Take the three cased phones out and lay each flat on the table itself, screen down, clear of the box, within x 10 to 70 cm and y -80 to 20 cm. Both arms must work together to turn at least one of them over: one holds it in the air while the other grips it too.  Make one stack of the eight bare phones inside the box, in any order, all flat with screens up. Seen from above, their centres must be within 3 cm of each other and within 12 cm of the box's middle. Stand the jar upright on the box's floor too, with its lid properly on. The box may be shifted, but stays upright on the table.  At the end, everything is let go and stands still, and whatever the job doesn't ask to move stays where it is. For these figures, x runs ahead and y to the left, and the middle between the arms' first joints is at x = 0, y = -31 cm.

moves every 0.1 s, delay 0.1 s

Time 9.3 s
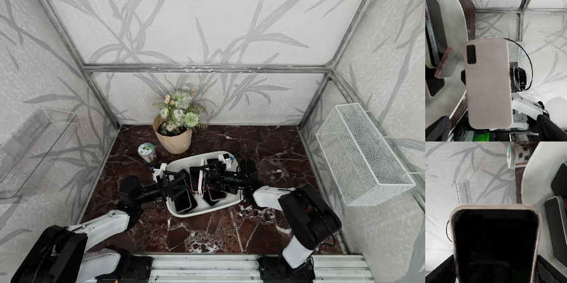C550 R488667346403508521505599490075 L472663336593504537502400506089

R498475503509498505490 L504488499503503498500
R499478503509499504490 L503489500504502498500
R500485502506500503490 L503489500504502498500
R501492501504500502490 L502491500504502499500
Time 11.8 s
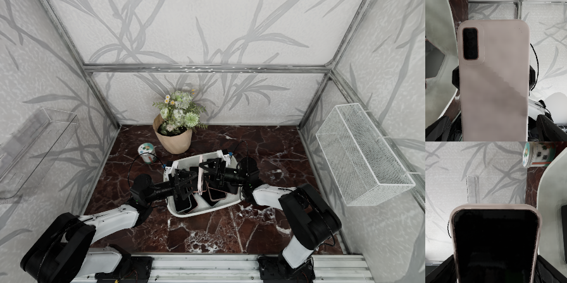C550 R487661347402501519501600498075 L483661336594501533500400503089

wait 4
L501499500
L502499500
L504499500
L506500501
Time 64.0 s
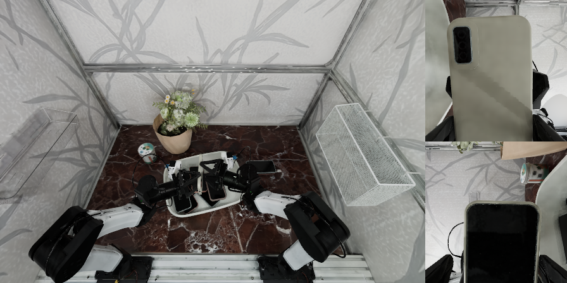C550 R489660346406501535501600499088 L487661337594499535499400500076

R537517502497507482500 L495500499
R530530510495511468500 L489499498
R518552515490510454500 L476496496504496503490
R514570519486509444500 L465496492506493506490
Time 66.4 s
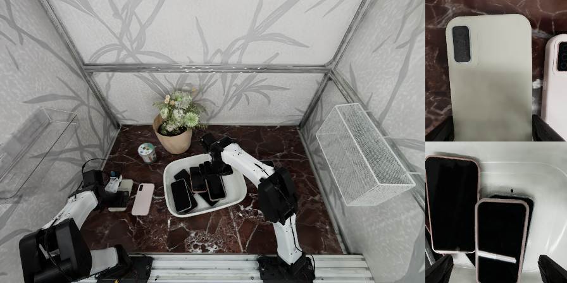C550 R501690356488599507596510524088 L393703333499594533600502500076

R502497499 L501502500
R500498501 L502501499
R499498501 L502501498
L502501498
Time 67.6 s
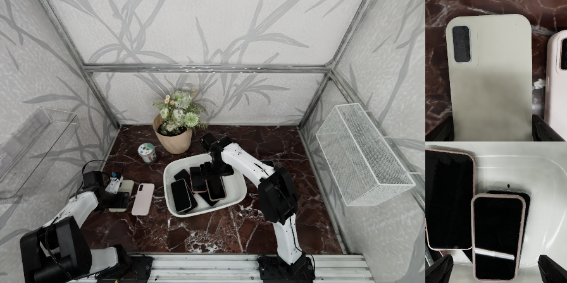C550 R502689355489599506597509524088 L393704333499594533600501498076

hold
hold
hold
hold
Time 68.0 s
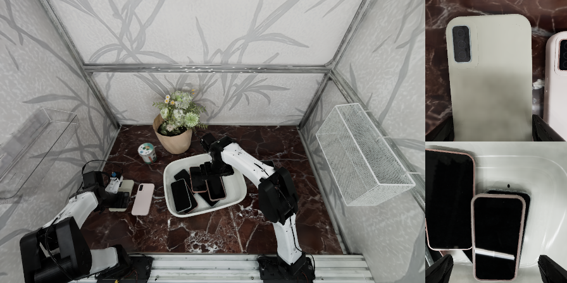C550 R502689355489599506597509524088 L393704333499594534600501498076

hold
R500505502500501500500 L500503499
R500510503500502500500 L500506499
R500520505499503500500 L500509499
R500531505497505500500 L500511500
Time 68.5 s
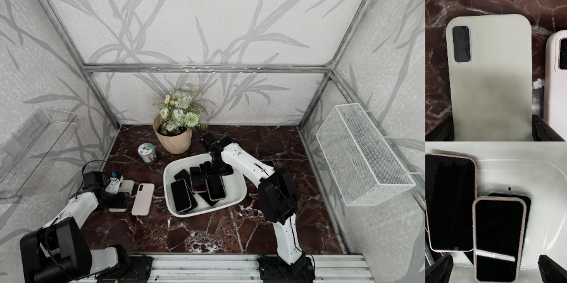C550 R501689356487599508597511524088 L393705332500594533600501498076

R502536503496504499500 L499509502
R502535500496503499500 L499507502
R502524498497502499500 L499505502
R500514498 L499505502
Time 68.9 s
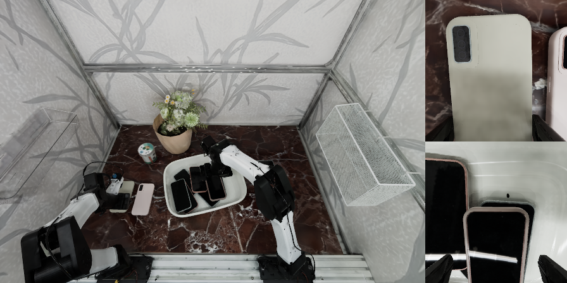C550 R501697358488599507597510521088 L393706333499594534600501498076

R501510498 L499505501500500500514
R502510496 L500505501499500500513
R502510495497501499500 L500504500499500500511
R503510495497501499500 L501505497
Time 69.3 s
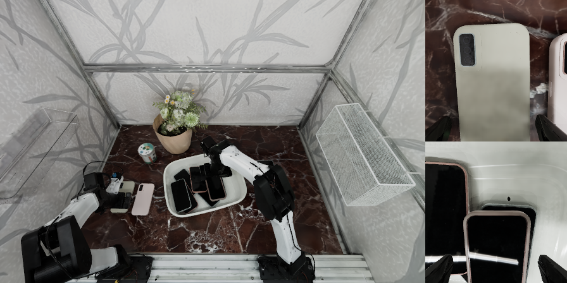C550 R501697358488599508597511521088 L393706334499593536600502498087

R502510495497500499500 L501504496
R502507496 L501503496
R501504498 L501502496
L501502496
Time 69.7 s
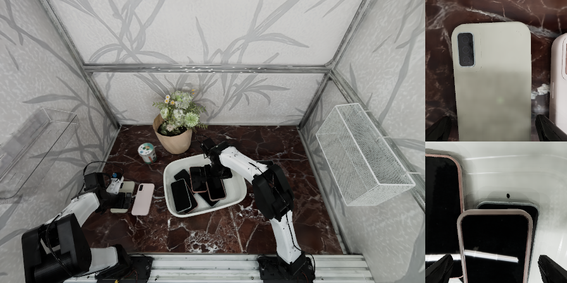C550 R501700357489599505597510520088 L393706334499594535600502498088

L501502496
L501502497
L500501497
L500501498
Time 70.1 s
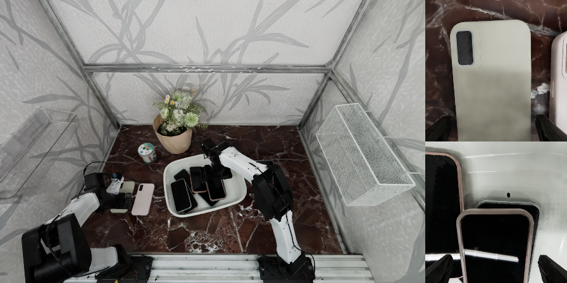C550 R501700357488599505597510520088 L393707333499594535600501498088

L499501498
hold
hold
R500501500 L500496500
R499503500 L500491500
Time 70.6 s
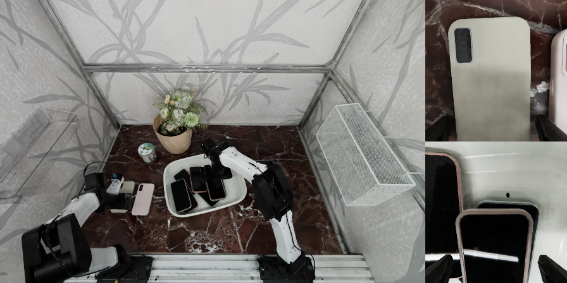C550 R501700357488599505597510520088 L393707333500594534600501498088

R499505500 L500479501
R499506501 L500466503
R498507500 L505451509504500502500
R498508500 L511445511504500502500
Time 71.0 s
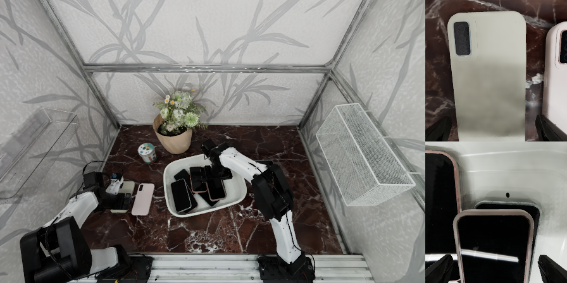C550 R501701357488599505597510520088 L393703332500595532600501498088

R498506500 L517449508
R498505500 L517454505
R498503500 L513466501499497499500
R498502500 L508474499499496499500
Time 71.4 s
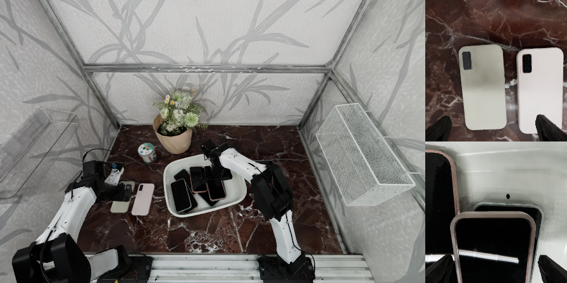C550 R501702357488599505597511520088 L399689336500594535600502495088

R499503500 L503483498500496500500
R499503500 L501487500
R499502500 L499487503503498501500
L498487505504499501500
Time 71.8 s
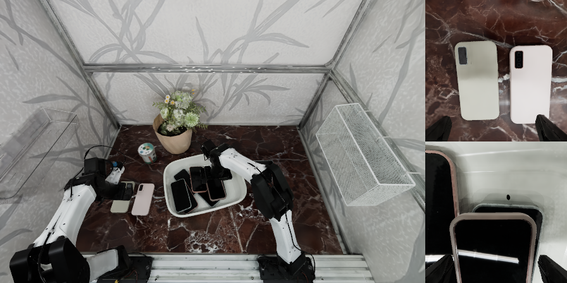C550 R501703357488599505597510520088 L401687334501595531600500497088

L498486506504499501500
L498486507505499501500
L498488506504499501500
L499493504
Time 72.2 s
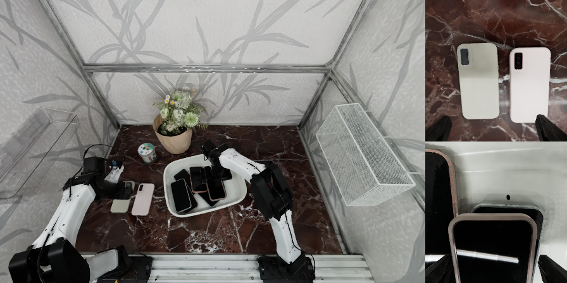C550 R501703357488599505597510520088 L400684335500595533600501498088

L499498502
hold
hold
hold
R500499500500500500468
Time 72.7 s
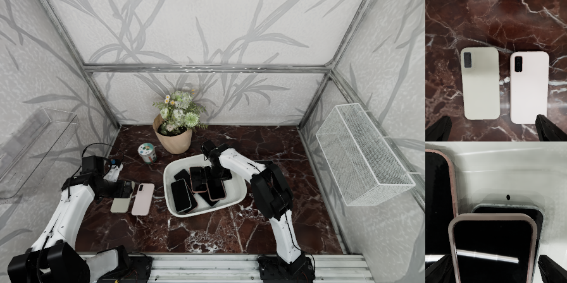C550 R501703357488599505597510520088 L400683336499594534600501498088

R500499500500500500468
R500499500500500500480
R500499500500500500480
R500499500500500500480
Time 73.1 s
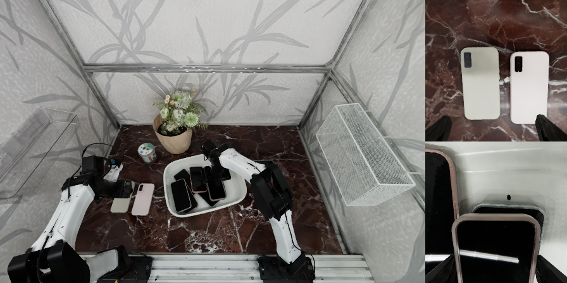C550 R501703357488599505597511520077 L400683336499594534600501499088

R500493501 L502498500502499498500
R501487501 L505495500505497496500
R500474501502505507490 L516488501511494490500
R499461502505510514490 L528482501518491483500
R497449500507517528490 L547479502523489472500
R494436500511523540490 L561479503526488463500
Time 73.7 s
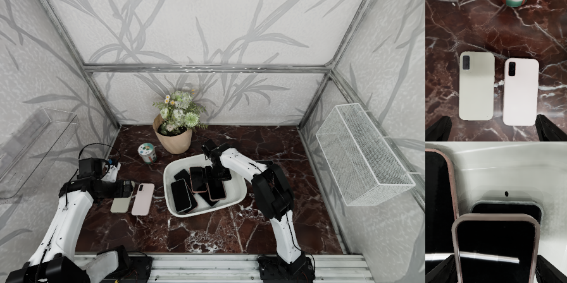C550 R503700355483598505598516513077 L405678335505588547599491507088

R487429502512524551490 L572478506525491454500
R478429505513523557490 L576475508523493448500
R470430506512518562490 L577472510518498444500
R467429505511513565490 L578470510515503442500
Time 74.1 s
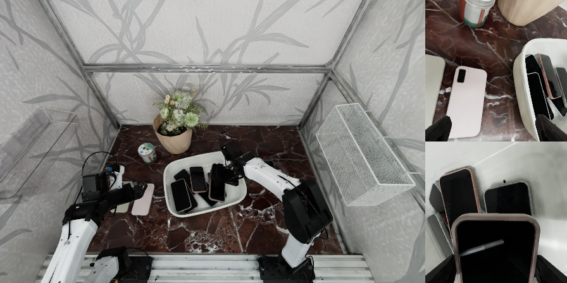C550 R505689352452586519586550491077 L423674334530570565588454509088

R464422503511505567490 L578468509509509441500
R463413501512498569490 L578465508506514442500
R461409500514491563490 L578460507502520445500
R462407497517486559490 L578457505500525447500
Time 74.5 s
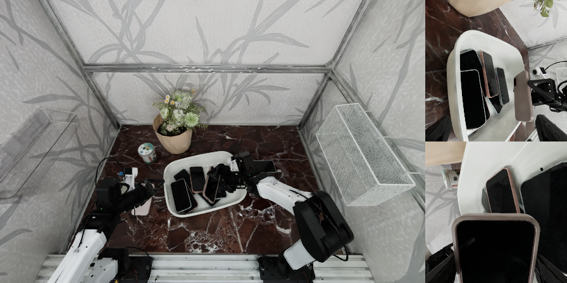C550 R499683350420553529549585480077 L447671336564541564552415503088

R467418496517484549490 L569459503499526455500
R474435494516484538490 L560458500500526461500
R484448491514487527490 L544458496503522470500
R492454491514491518490 L529461493506517478500
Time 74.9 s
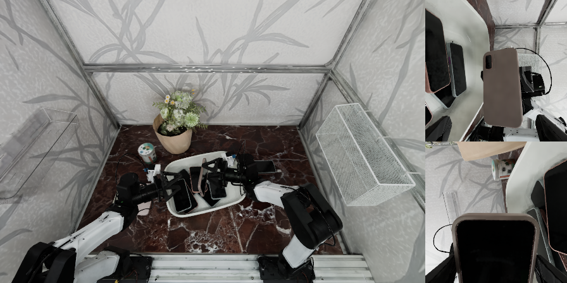C550 R489671352404515524512598486077 L469669339589516542512401512088

R496459491514494513490 L515463493509511486500
R498467492512496509490 L508470494510508491500
R499473493511497507490 L505480494508505495500
R499477494510497506490 L503488494506504497500
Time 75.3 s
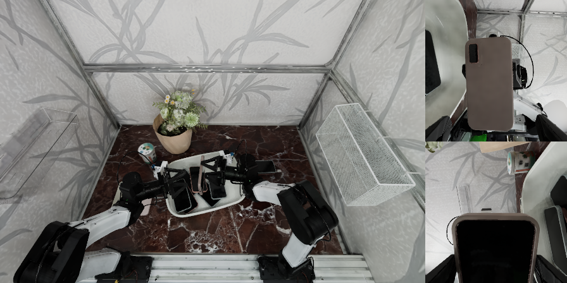C550 R488666352403508522506599490077 L472663339593505537502400508088

R499478494509498506490 L503491495505503498500
R500481496508499505490 L502492495505503498500
R500485497507499503490 L502494496504503499500
R500488498505500502490 L501497497503502499500
